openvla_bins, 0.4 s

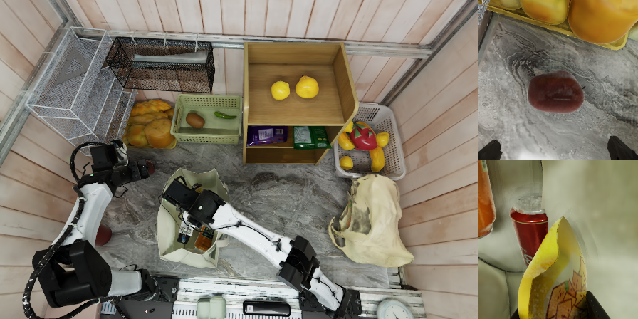R -155 145 793, -28 9 96, -91 -35 -23, 42. L -388 42 873, -4 -8 100, 97 -25 2, 92. Camera 930, 0 -42 -91

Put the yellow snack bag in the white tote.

128 128 128 128 129 128 110 128 128 128 128 128 128 254
